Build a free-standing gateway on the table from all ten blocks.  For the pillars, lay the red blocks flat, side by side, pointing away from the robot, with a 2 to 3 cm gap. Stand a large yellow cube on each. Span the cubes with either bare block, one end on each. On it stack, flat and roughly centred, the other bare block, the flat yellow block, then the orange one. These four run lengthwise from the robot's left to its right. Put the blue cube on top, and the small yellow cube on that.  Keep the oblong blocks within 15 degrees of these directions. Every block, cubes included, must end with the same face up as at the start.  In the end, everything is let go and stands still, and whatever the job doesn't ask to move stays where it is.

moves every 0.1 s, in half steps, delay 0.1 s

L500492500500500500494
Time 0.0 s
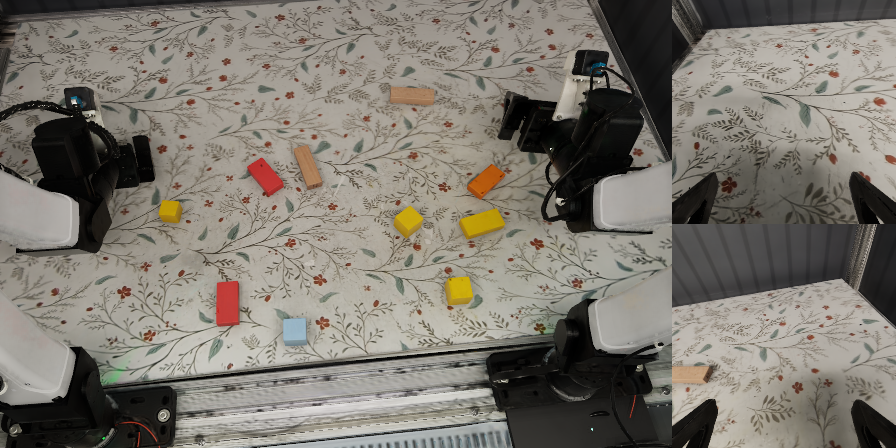C562 R577653382496534594599514499096 L411668372481549585598508517097

L500484500500500500494
L500466500500500500488
L500442504504500500488
L520430504502496498488
L540432501496492494488
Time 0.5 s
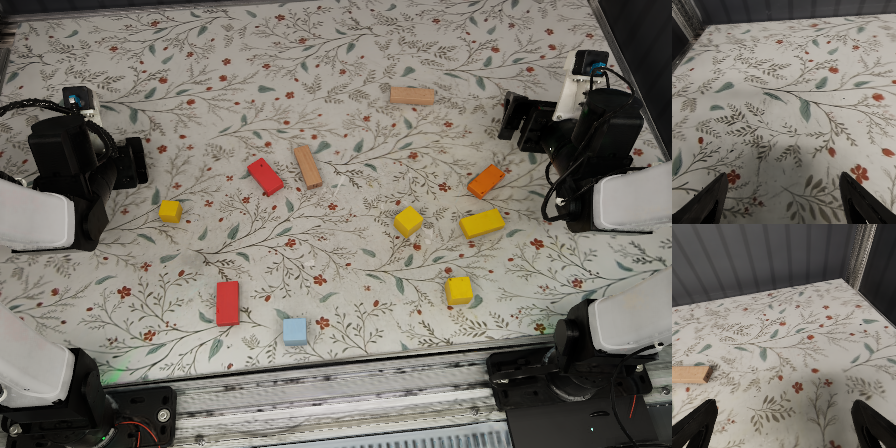C562 R577653382496534594599514499096 L411666371481551584598509517080

L565452493487486491488
L572472482477478486488
L558488475475474488488
L555494468473470488492
L553494466473468488500
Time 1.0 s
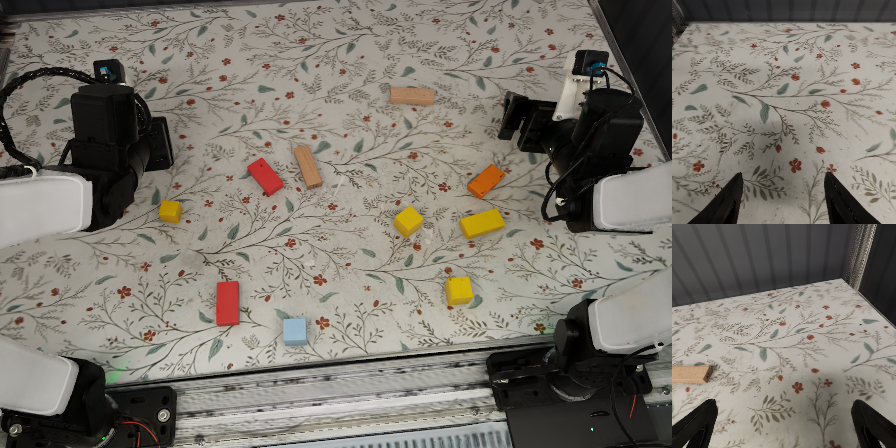C562 R577653382496534594599514499096 L428659370482559579598504519059

L557490468475468488500
L559492467475468488500
L557504462473466490500
L555514460471468492500
L555514458469468491500
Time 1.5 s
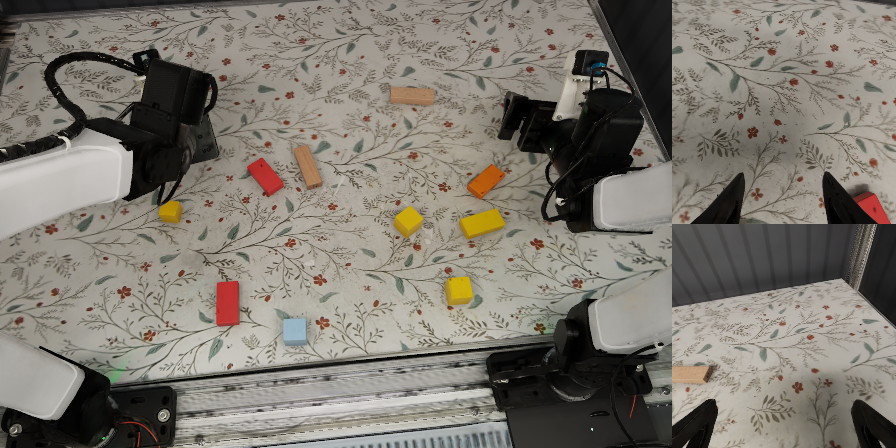C562 R577653382496534594599514499096 L445656367480571568595498530057

L555510458469468491500
L553508460470468494500
L556510456470470494500
L558512454468470493500
L556512454470472494500
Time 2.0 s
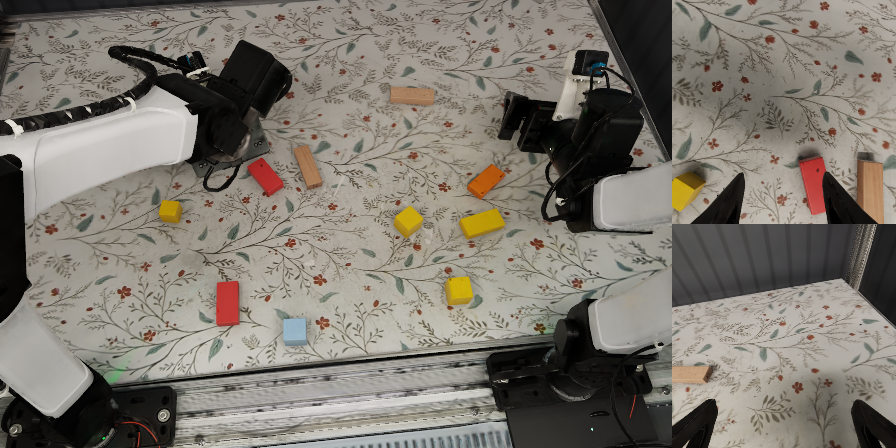C562 R577653382497534594599514499096 L461657363479582553590496543057

L550512456470474494500
L538514457470476496500
L527514460472478496500
L519512463474482498500
L511508467478486500500
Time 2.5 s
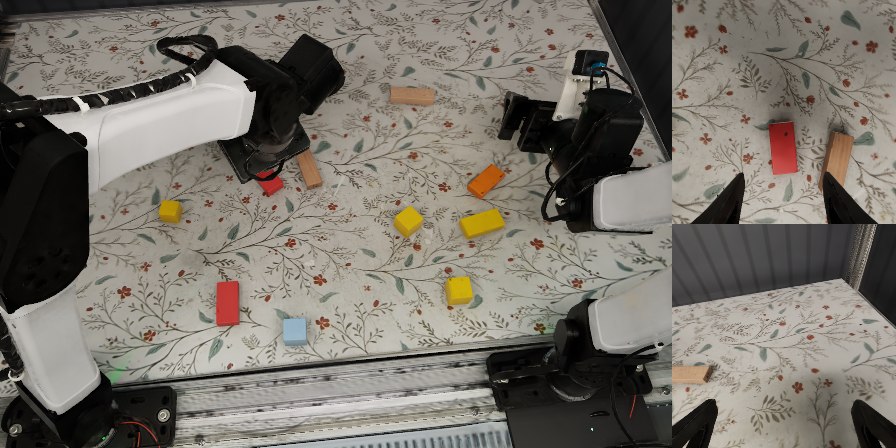C562 R577653382497534594599514499096 L474659359480590539584495554057

L508508471480488500500
L508508473484490503500
L508510475486492503500
L508510475486494503500
L506508476486494503500
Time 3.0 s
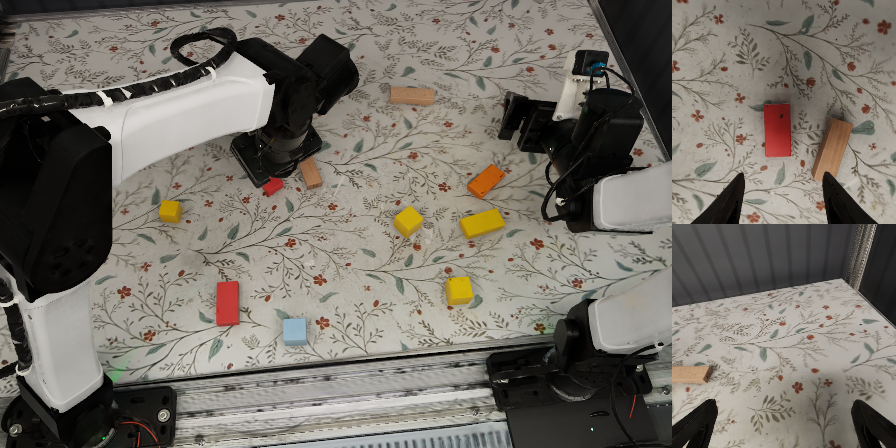C562 R577653382497534594599514499096 L478660357481593532581496559057

L504506480488494503500
L499504482490496505500
L495504482490498505500
L493502483492498505500
L493502485492498505500
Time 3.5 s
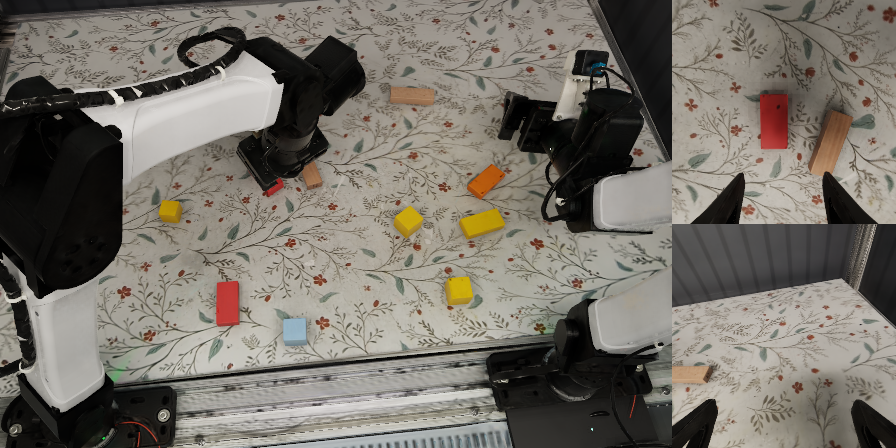C562 R577653382497534594599514499096 L480661356482594530579496561057

L491502485491498507500
L491502485491500507500
L493502487494500506500
L493502489496500506500
L496500494
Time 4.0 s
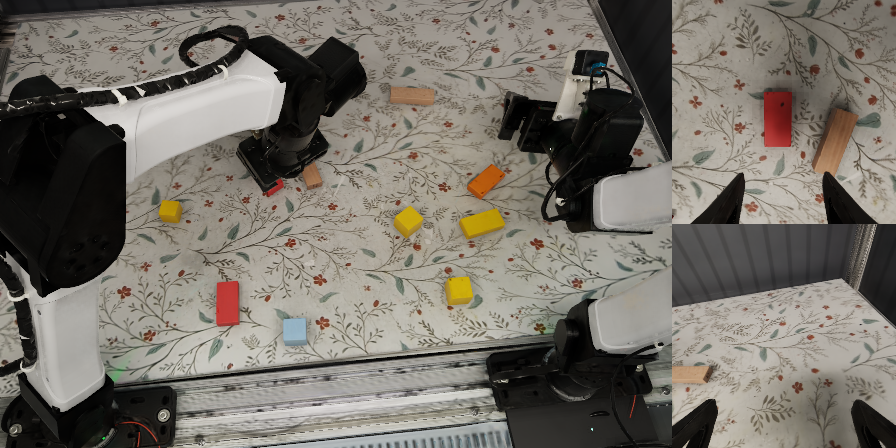C562 R577653382497534594599514499096 L479661355480594527579499561057

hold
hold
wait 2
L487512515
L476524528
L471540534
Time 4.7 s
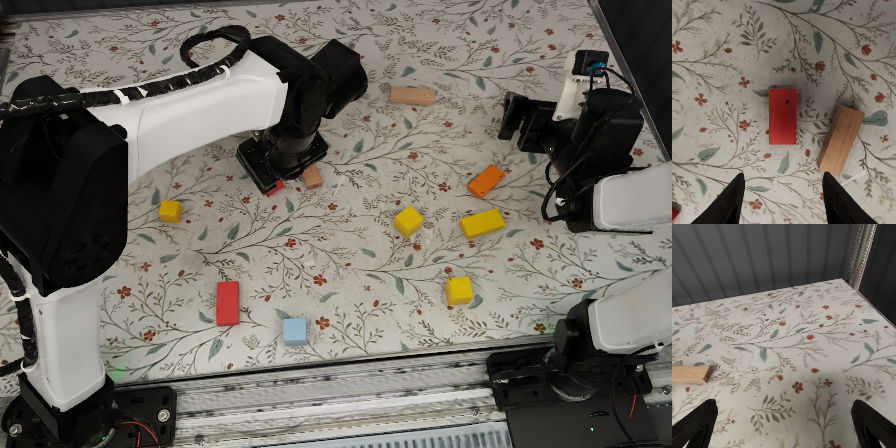C562 R577653382497534594599514499096 L479661355479594526579501561057

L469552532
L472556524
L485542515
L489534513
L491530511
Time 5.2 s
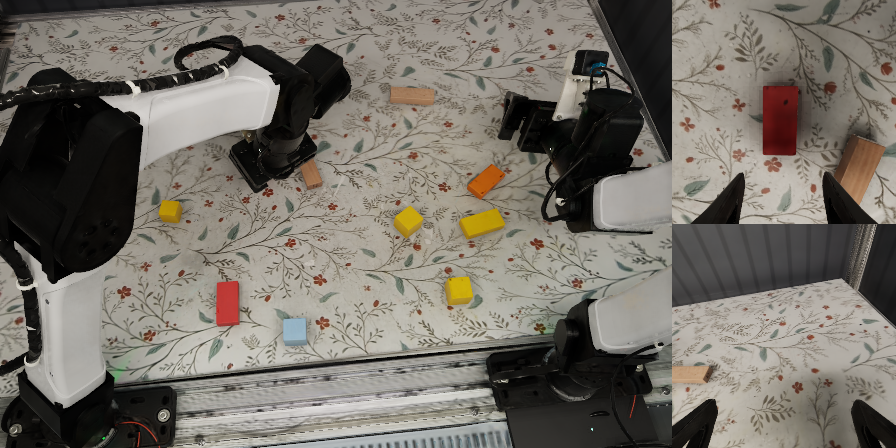C562 R577653382497534594599514499096 L475668359478594526578501562057

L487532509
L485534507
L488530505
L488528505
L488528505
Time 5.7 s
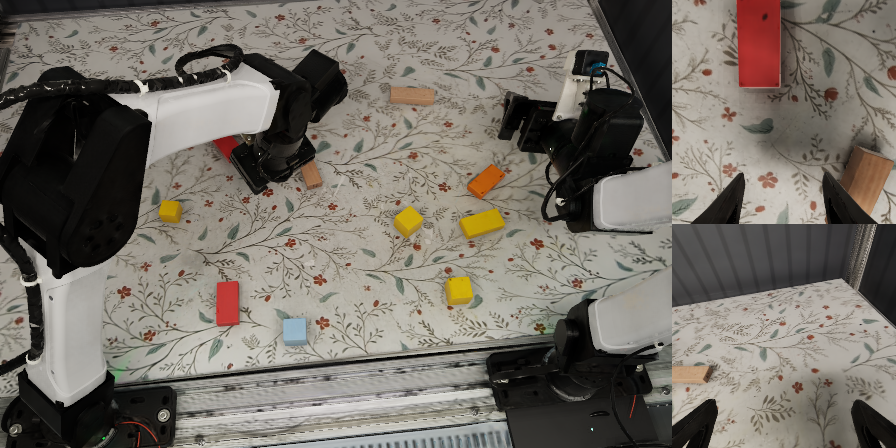C562 R577653382497534594599514499096 L474672361479594527579500562057

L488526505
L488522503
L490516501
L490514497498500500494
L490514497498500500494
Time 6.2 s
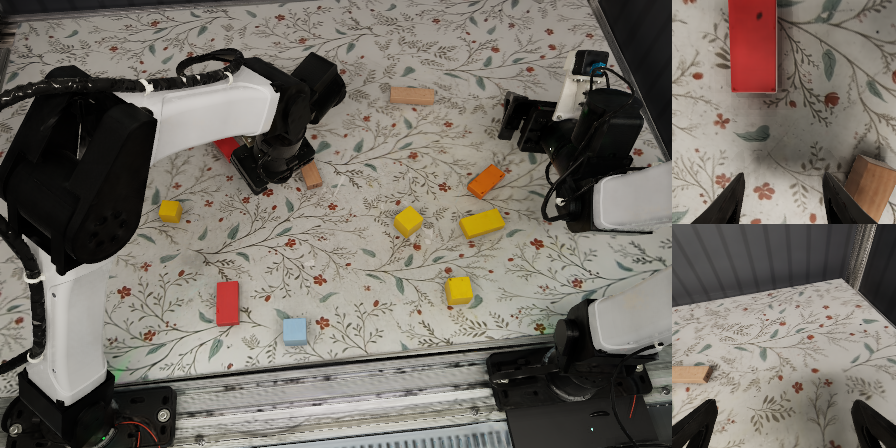C562 R577653382497534594599514499096 L474674362479594527579500561056

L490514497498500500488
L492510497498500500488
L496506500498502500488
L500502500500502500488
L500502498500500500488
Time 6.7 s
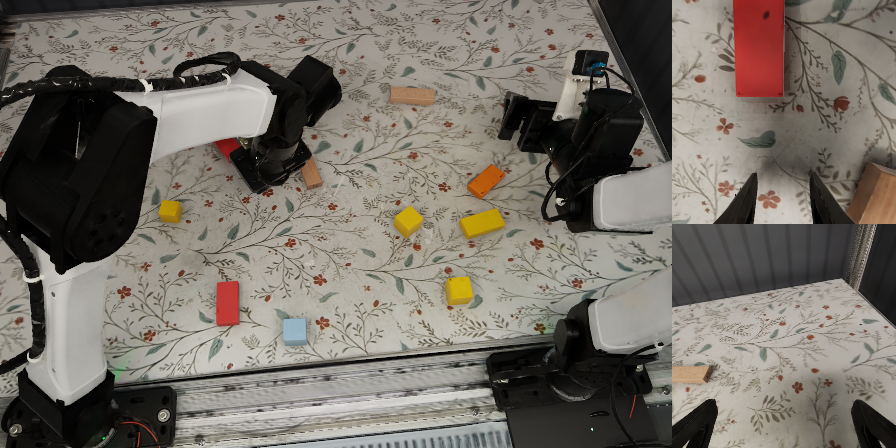C562 R577653382497534594599514499096 L473675362479594526579501562036

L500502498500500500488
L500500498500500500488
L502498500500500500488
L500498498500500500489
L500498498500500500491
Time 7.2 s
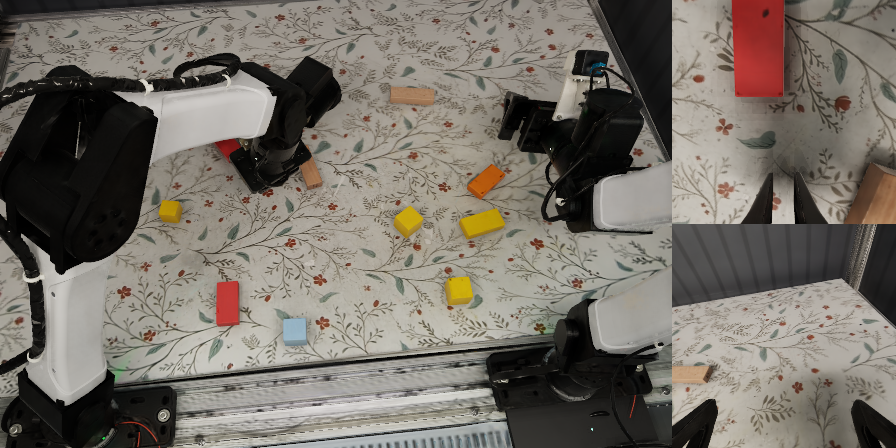C562 R577653382497534594599514499096 L473676362479594526579501561014

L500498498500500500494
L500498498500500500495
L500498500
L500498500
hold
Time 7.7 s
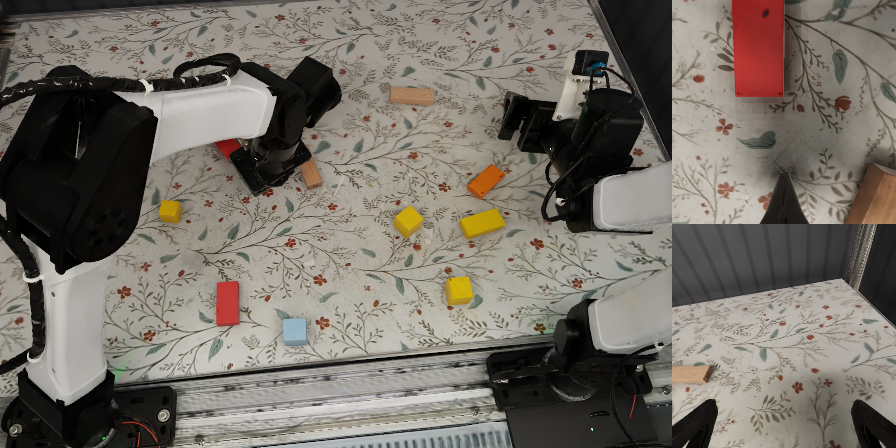C562 R577653382497534594599514499096 L473676362479594526579501561000

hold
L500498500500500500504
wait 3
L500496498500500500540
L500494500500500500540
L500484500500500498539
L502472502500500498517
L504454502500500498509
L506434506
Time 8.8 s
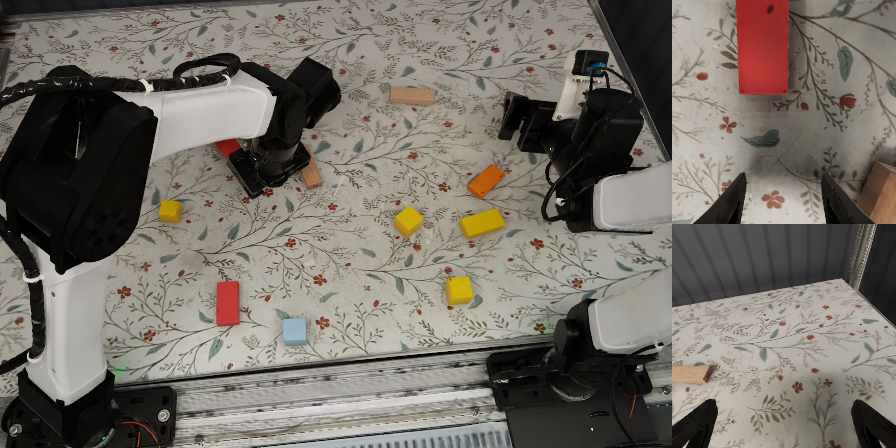C562 R577653382497534594599514499096 L472676361478594525579502561055

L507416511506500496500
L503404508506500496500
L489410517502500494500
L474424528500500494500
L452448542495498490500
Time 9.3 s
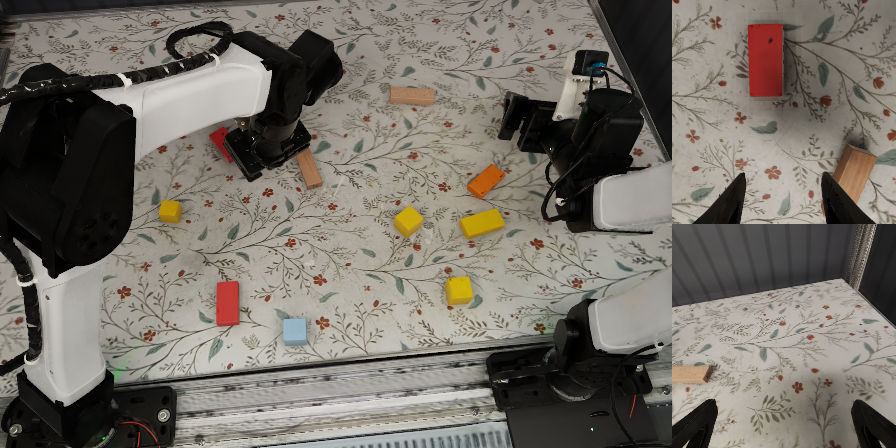C562 R577653382497534594599514499096 L472665362479595525579502561056

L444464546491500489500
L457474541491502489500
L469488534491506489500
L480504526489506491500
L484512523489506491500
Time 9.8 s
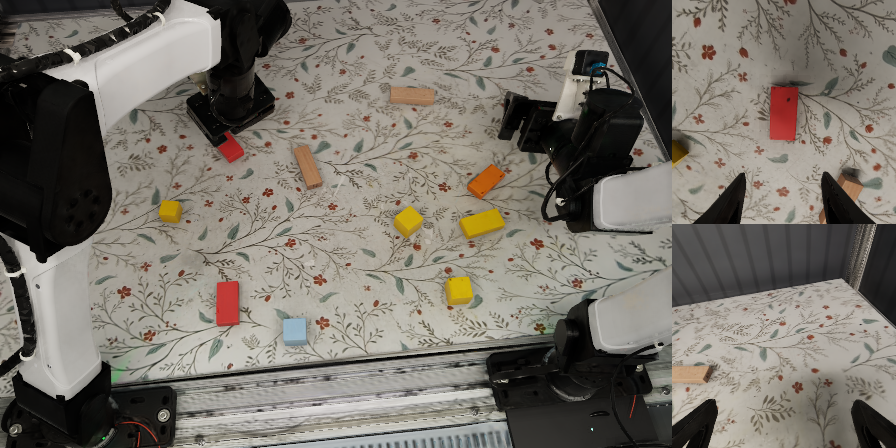C562 R577653382497534594599514499096 L462659370483597519577500564056

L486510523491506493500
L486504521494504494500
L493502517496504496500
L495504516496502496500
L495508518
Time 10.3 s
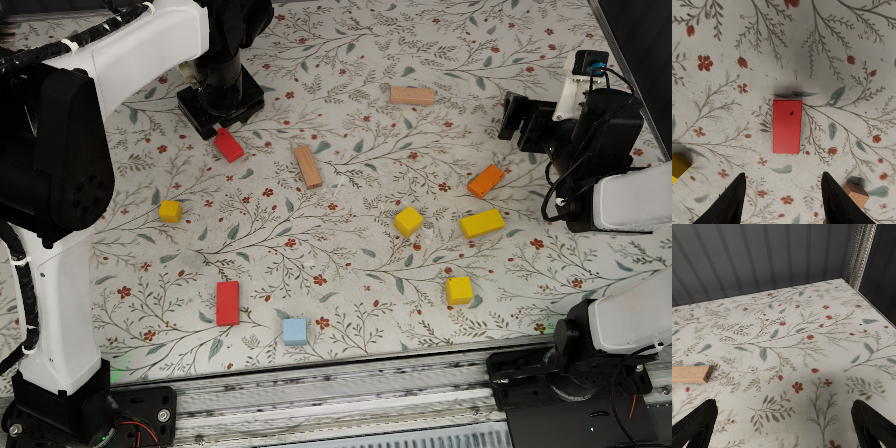C562 R577653382497534594599514499096 L459661373487598514578501563056

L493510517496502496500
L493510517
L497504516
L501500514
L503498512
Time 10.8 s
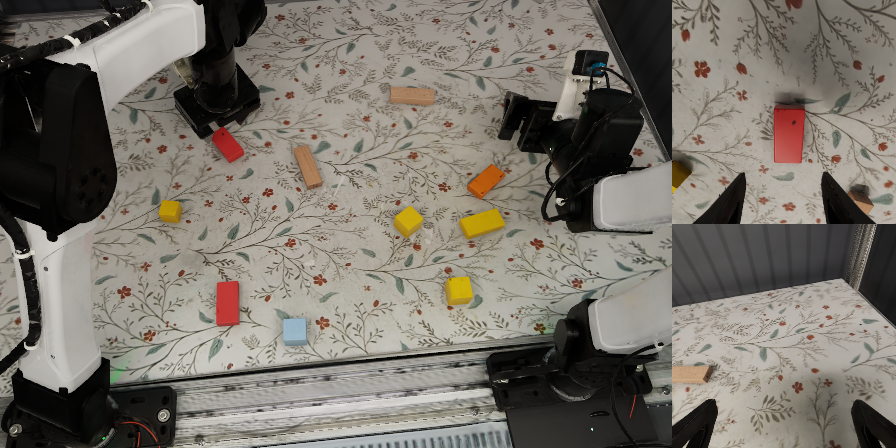C562 R577653382497534594599514499096 L457663374488599512578502562056

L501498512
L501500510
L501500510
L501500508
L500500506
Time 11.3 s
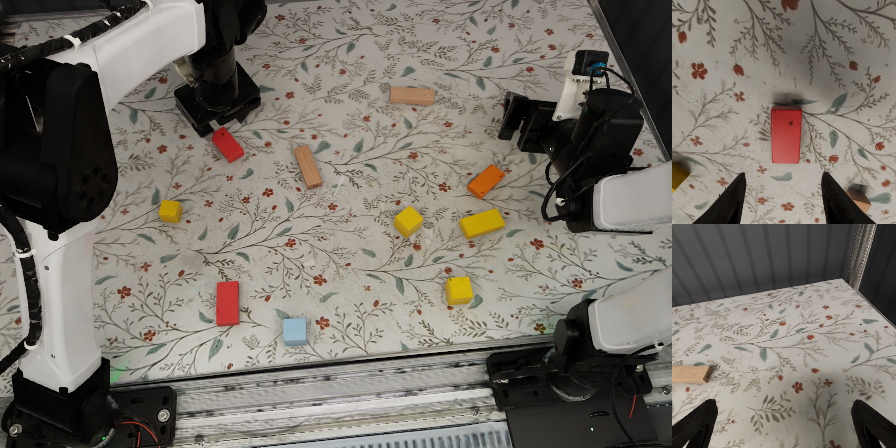C562 R577653382497534594599514499096 L457662375489599512579501562056

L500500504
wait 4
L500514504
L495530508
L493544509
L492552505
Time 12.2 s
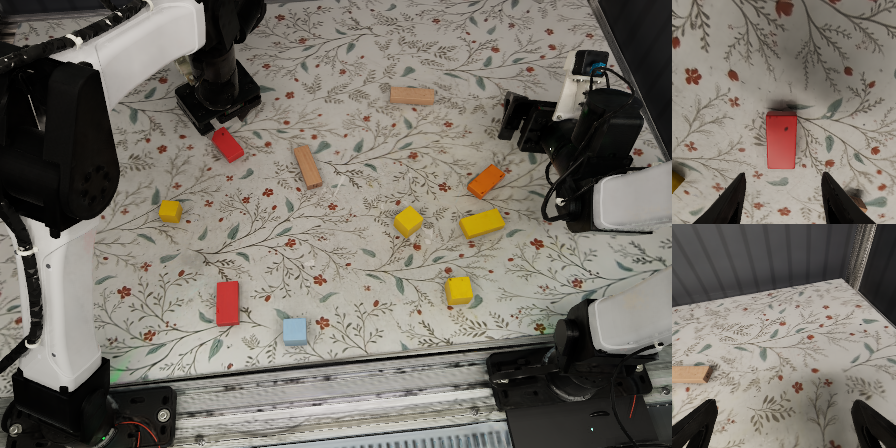C562 R577653382497534594599514499096 L457664377489599513579500562056

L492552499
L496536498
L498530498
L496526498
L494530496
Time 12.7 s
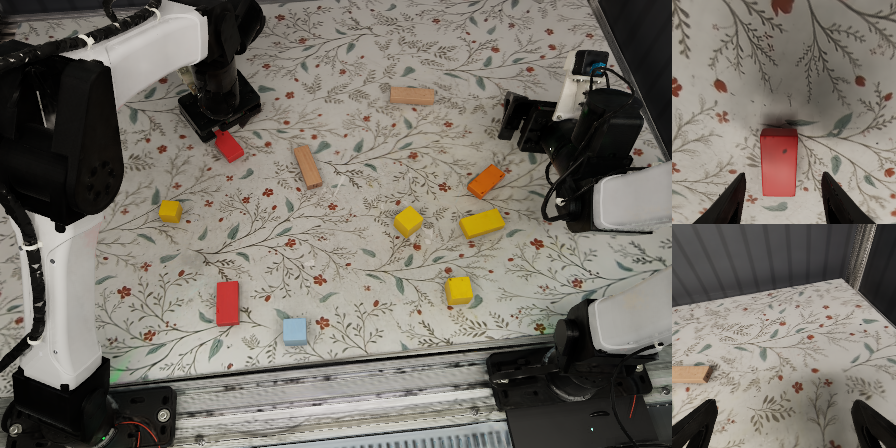C562 R577653382497534594599514499096 L456670378490599514579500562056

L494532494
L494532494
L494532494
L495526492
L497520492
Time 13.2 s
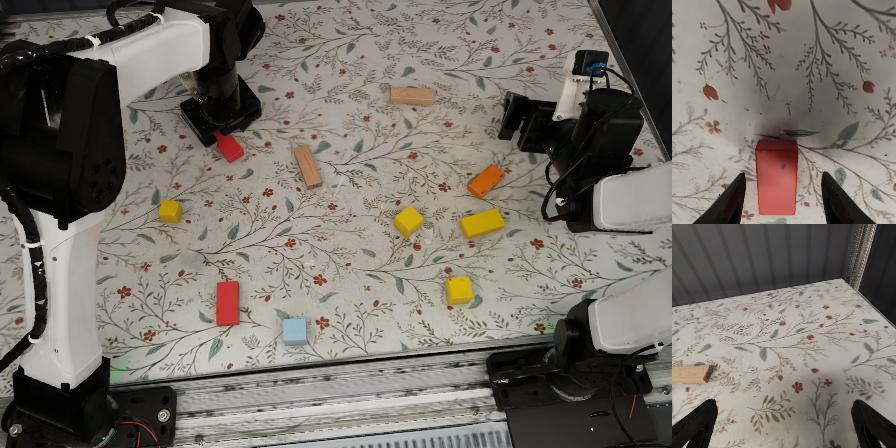C562 R577653382497534594599514499096 L456673379490599514579500562056

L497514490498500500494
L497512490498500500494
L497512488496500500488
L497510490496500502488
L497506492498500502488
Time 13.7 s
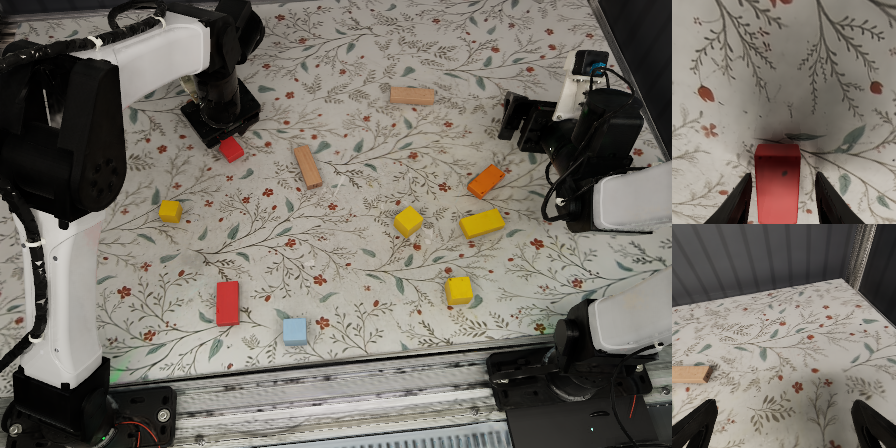C562 R577653382497534594599514499096 L456675378490599513579500562044

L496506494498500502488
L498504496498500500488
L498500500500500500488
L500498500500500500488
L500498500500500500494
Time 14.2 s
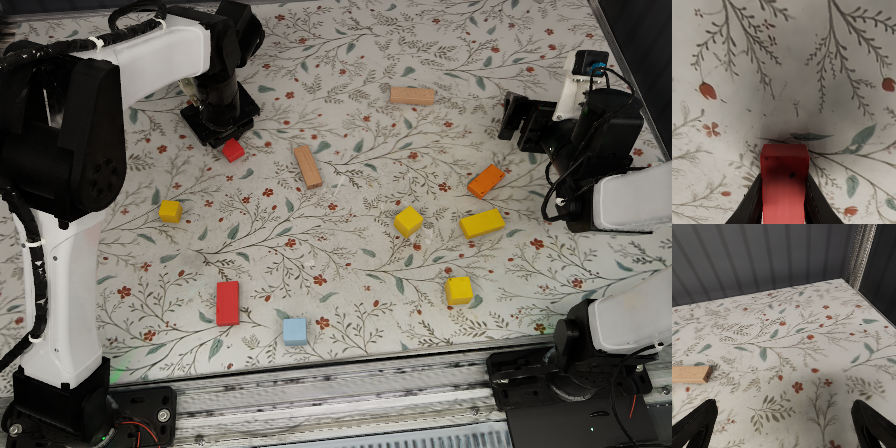C562 R577653382497534594599514499096 L456676377489599512579501562029

L500498500500500500494
L500498500500500500494
L500498500500500500504
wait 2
L500490500
L500480500
L500460500
L500438502
L506418500504504498500
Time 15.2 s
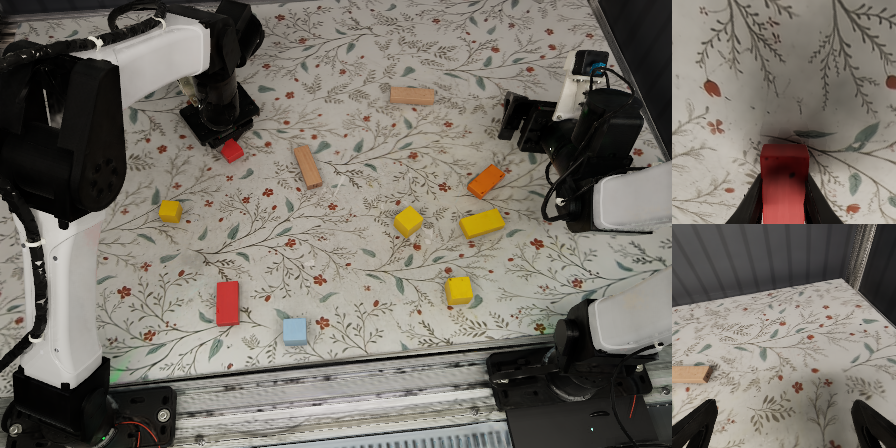C562 R577653382497534594599514499096 L455675377489599511579502562029

L512404495504510498500
L531394468504518498500
L550384446506526498500
L564398431506528496500
L568420423504526498500
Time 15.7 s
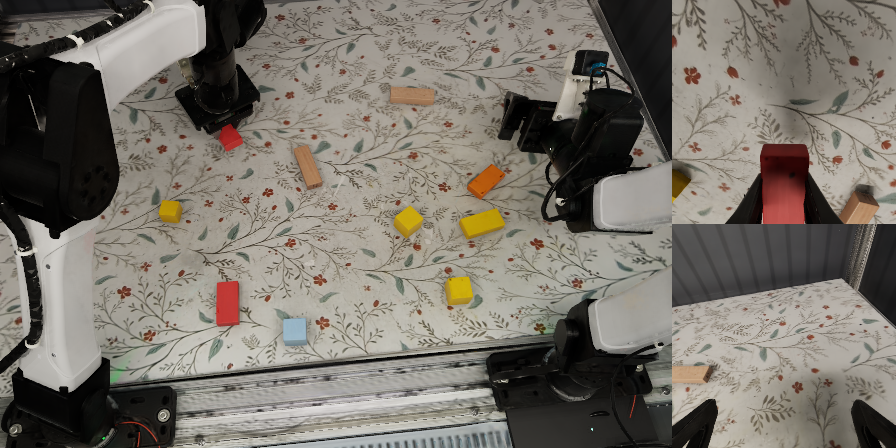C562 R577653382497534594599514499096 L459662373490599512583502556029

L558448424502522500500
L554470426500520500500
L554474426502520498500
L556472430504518498500
L560474433506518496500
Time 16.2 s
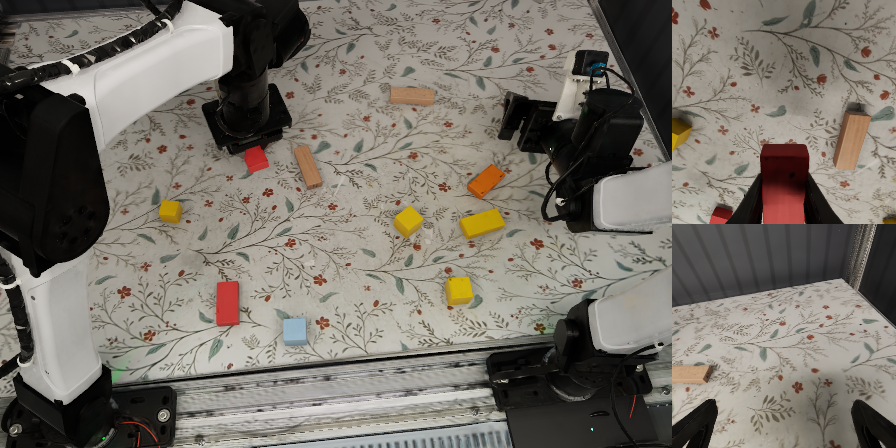C562 R577653382497534594599514499096 L471656358491599512591503540029

L559482437506516494500
L557490436506514494500
L557500440506514494500
L559506442508516495500
L556510446509514493500
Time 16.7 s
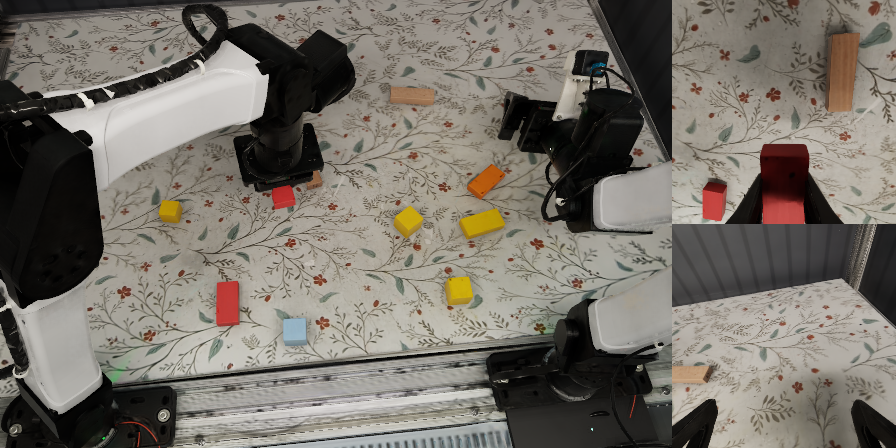C562 R577653382497534594599514499096 L482658344492599512596504527029

L541500467509508493500
L534502481509508493500
L529506486511508491500
L525514484509510493500
L525512484509510493500
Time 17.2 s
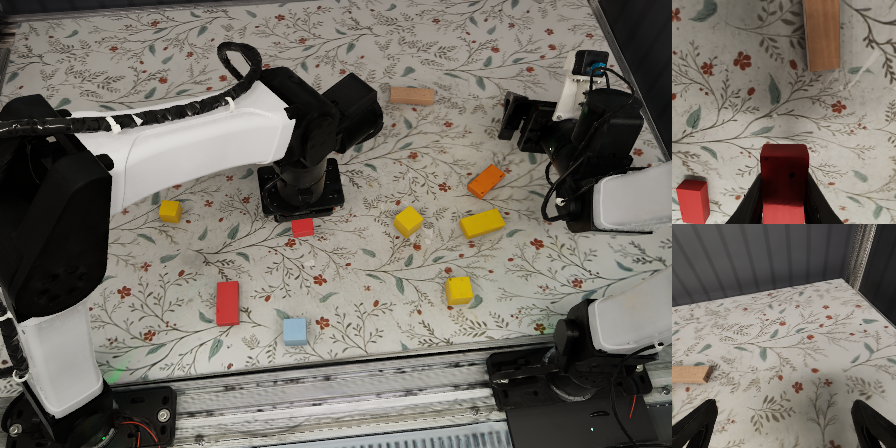C562 R577653382497534594599514499096 L488664336493599512598504518029

L527500492509508493500
L520498498509508493500
L516500499506506494500
L512504499506506494500
L512504499506506494500
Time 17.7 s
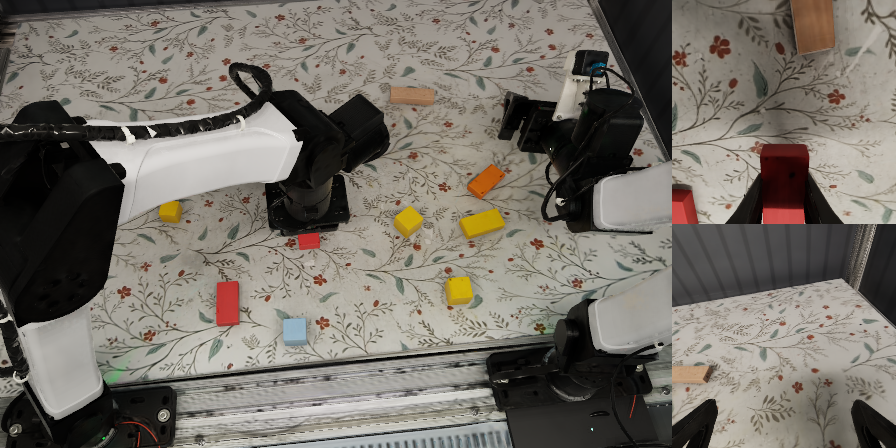C562 R577653382497534594599514499096 L490667334495599514599503514029

L510506497504506496500
L512506497504508496500
L512502499504506496500
L510500499504504496500
L508496499
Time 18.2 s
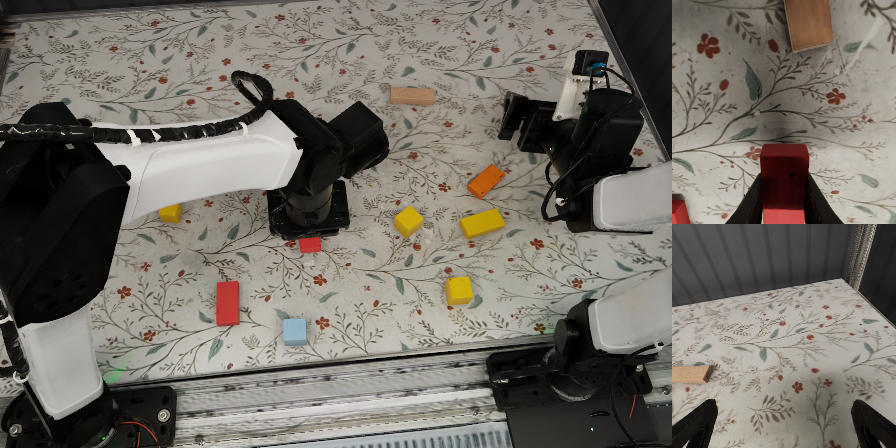C562 R577653382497534594599514499096 L491670334496599515599502512029

L508496499
L508496497
L508494497
L506494496
L504494500
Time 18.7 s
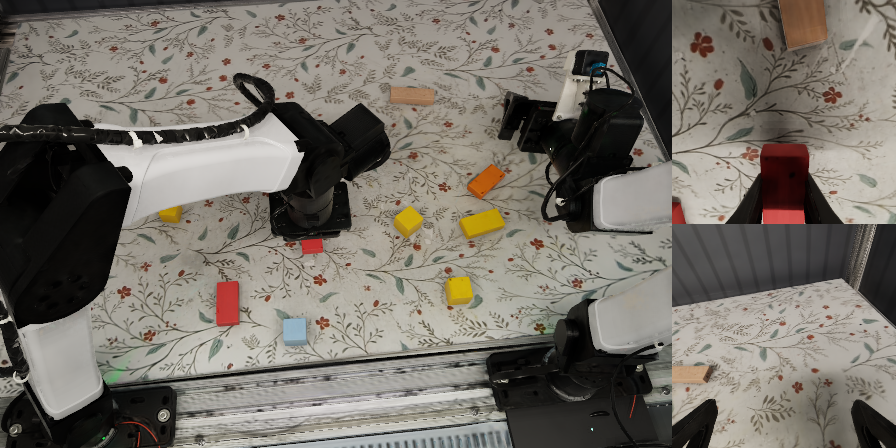C562 R577653382497534594599514499096 L491670334497599516599501511029

L500494502
L500494502
L500494502
L500492502
L500494502
L500496502
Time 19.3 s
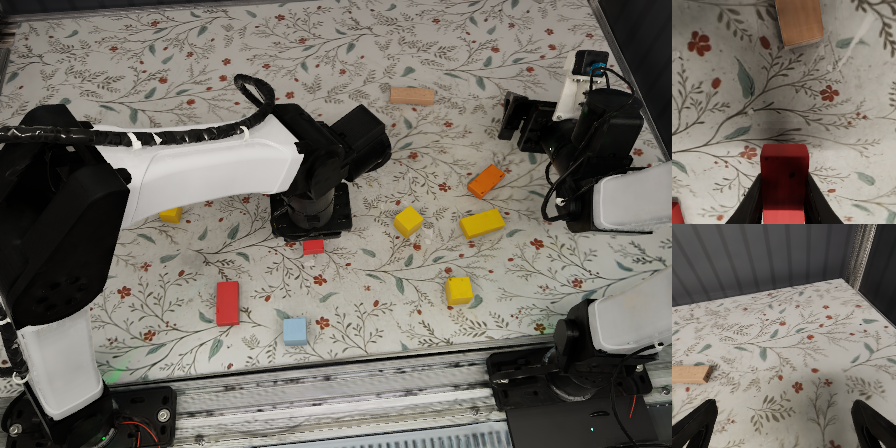C562 R577653382497534594599514499096 L492670334498599516599500511029

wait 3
L500508500
L498518500
L498518500
L500520500
L502520502
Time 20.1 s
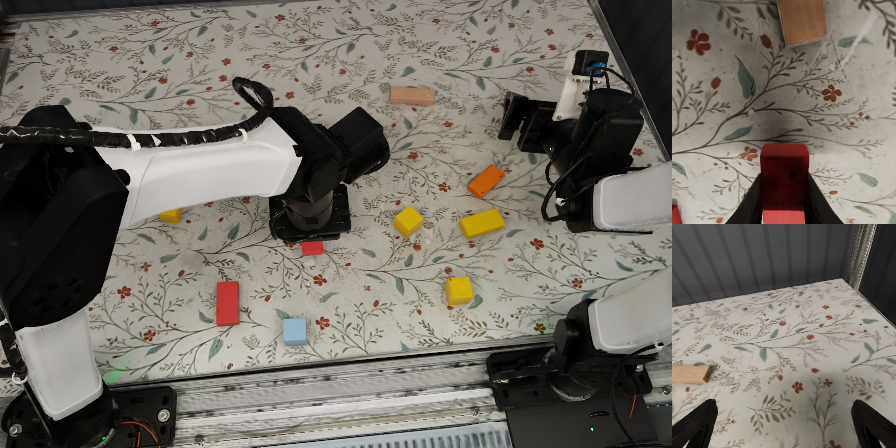C562 R577653382497534594599514499096 L491670333498599516599500511029

L502520502
L500524500
L500526500
L498528500
L498528500
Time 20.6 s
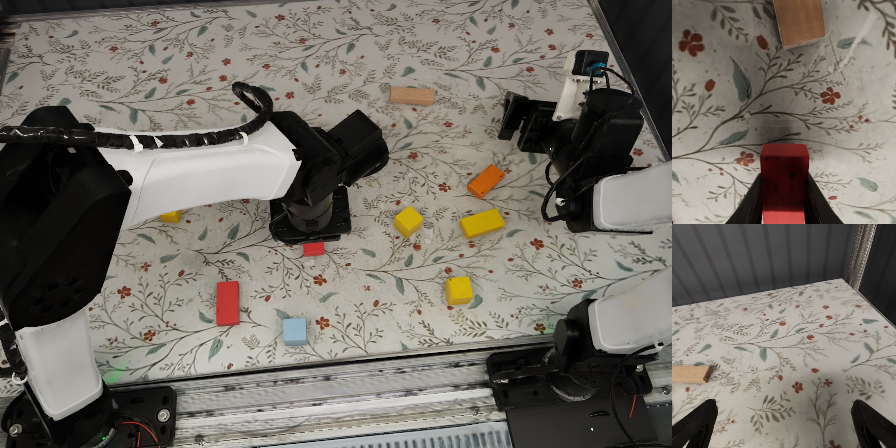C562 R577653382497534594599514499096 L492672334499598518599499511029

L498528500
L498526500
L498526498
L496526498
L496526498496500504500
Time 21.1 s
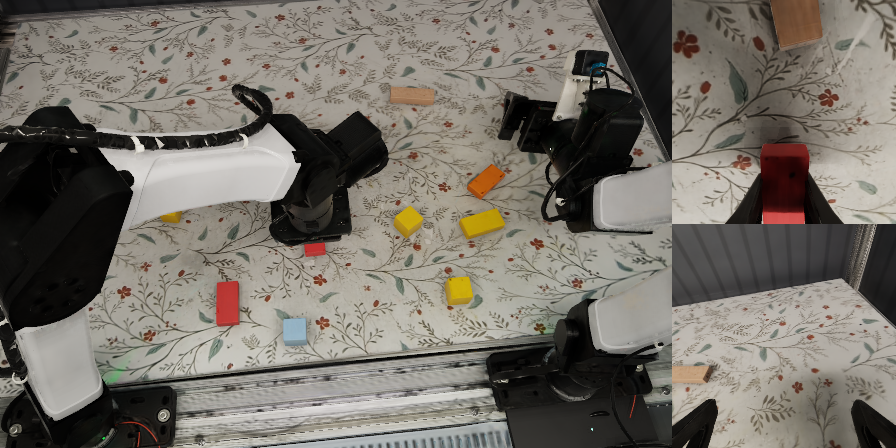C562 R577653382497534594599514499096 L492672334500598518599498511029

L496524498496500504500
L496524498496500506500
L496522496496500504500
L496514498
L498504500
